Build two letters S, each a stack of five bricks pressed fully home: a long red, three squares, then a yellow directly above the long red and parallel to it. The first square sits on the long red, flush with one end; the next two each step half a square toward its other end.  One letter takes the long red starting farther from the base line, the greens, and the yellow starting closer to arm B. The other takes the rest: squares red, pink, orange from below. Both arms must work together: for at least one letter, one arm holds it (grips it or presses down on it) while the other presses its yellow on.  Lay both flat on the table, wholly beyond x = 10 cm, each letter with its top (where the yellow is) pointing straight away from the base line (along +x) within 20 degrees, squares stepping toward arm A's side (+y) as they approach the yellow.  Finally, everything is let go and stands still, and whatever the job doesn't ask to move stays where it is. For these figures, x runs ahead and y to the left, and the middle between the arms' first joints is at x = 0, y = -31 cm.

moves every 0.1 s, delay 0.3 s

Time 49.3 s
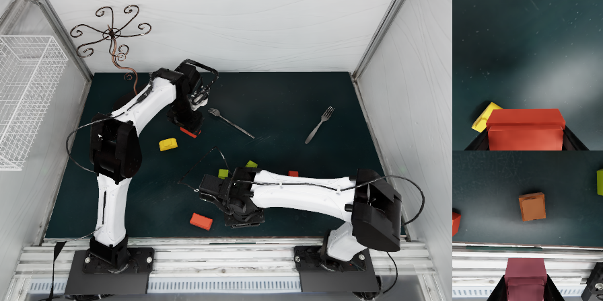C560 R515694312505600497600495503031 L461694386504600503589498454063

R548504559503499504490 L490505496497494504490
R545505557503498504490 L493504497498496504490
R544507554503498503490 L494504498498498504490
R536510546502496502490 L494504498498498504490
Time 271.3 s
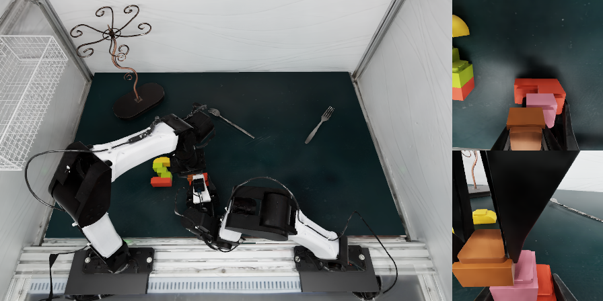C560 R474706345486514598599498514047 L469696344501600499599499516029

L499505497
L499502498
L500502498
L500502498
L500502498
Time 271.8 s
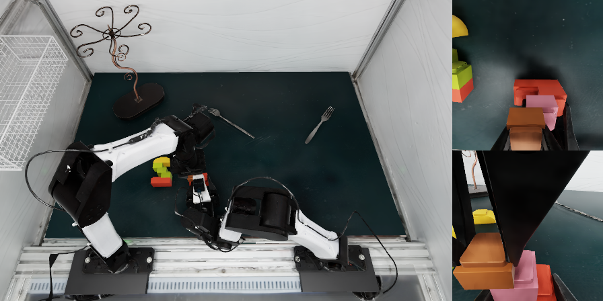C560 R474706345486514598599499514047 L469697344501600500599499516029

L500502498
L500502498
L499502498
L499502498
L499502498
L499501498
L499501499
L500500500
L500500500500500500490
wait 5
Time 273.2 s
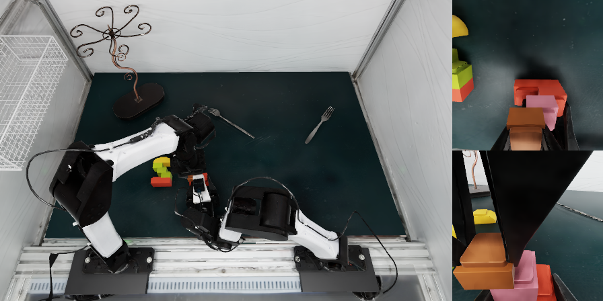C560 R474706345486514598599498514047 L469697344500600499599500516029

L499502500499500500490
L499503500
L499506499498500500490
L498509499
L498509499
L498509499
L499504500
L500500500
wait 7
L499501501499500499514
L499501501499500499506
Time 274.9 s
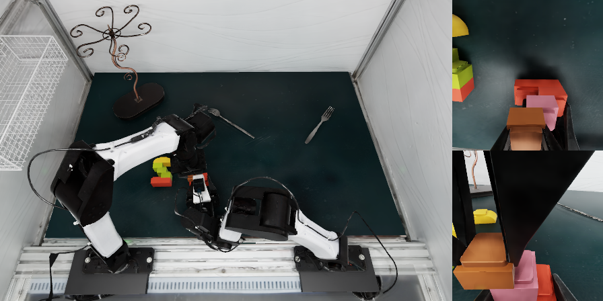C560 R474706345486514598599498514047 L469697344500600498599500516029

L500501500499500499514
R503501500 L500496503502500499505
R503500500 L500493503503500499505
R503500500 L501492504503500498500
R503500500 L501481505503500498500
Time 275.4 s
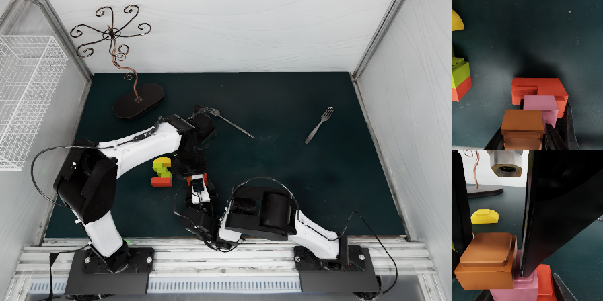C560 R474706345485514598599499515047 L469699343500600495599501517042

R503500500 L501469505503500498500
R503500500 L494462515504499499506
R503501500 L486458525504498499506
R503502499 L470473544505496500515
R503502500 L458490557504495501512
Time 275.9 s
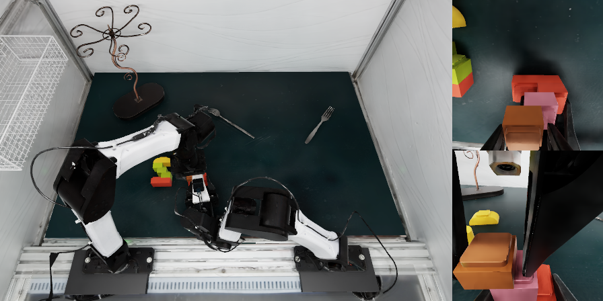C560 R473705345485514598599500515047 L469695343501600493599500516045

R503502500 L452506565503495503518
R503502500 L452513569503496503512
R502501500 L456511568504498503516
L458508567506498503511
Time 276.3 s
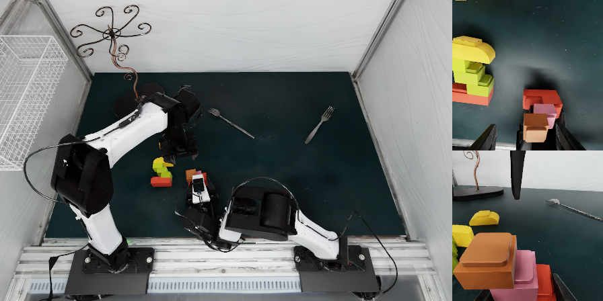C560 R474705345485514598599500515046 L458691359502600494597499525065

L468515550506500503508
L477523533505501503500
L486522518504502503500
L490520515505502503500
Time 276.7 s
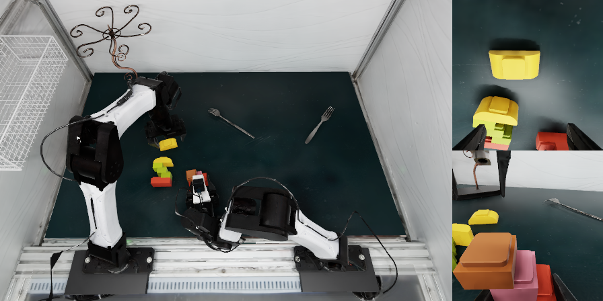C560 R474706344485514598599499515046 L446698379503600495595499531081

L493511513505501503500
L494504512506501503500
L494499512506500503500
L494497511505500503500
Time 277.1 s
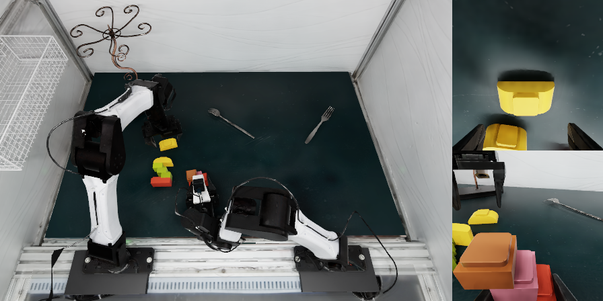C560 R474706344485514598599499515046 L443706380502600493596500529082

L494496510505499503500
L494496510505499503500
L495496509505499503500
L496496507504499502500
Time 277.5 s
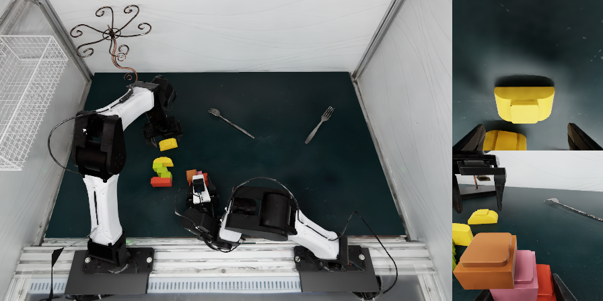C560 R474706345485514598599499515046 L443706381502600495596500529082

L497496505
L498496503
L500496501
L501496501
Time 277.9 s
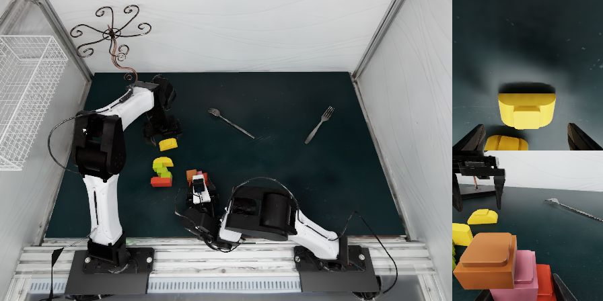C560 R474706345485514598599499515046 L442706383500600497596501529082

L501496500
L501496500
L501496500
L501496500
L501496500
L501497500
L501498500
hold
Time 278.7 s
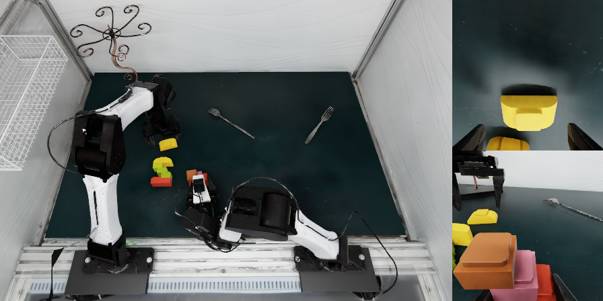C560 R474706345485514598599499515046 L442706383499600498596501529082

hold
hold
L503502501499500500489
L505504502499501500489
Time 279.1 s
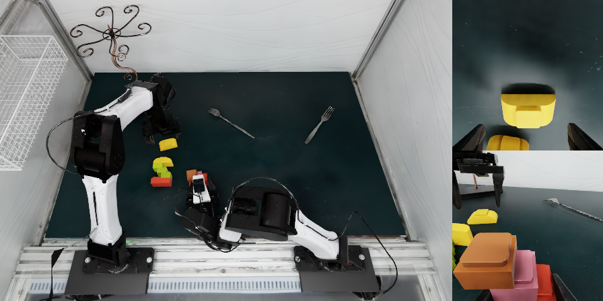C560 R474706345485514598599499515046 L442705383499600499596501529082

L505509502499501500493
L503515501
L502522501
L502527499
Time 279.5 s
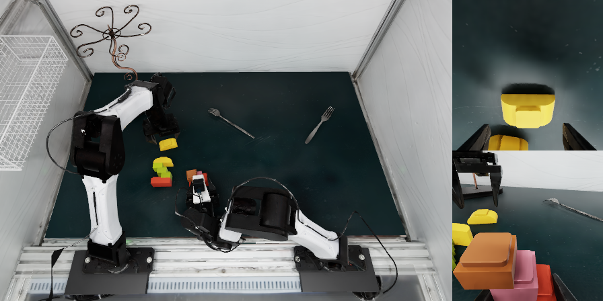C560 R474706345485514598599499515046 L442705384500600499596501530072

L501528498
L501527497497500500500
L501524497497500500500
L501521497496500500500
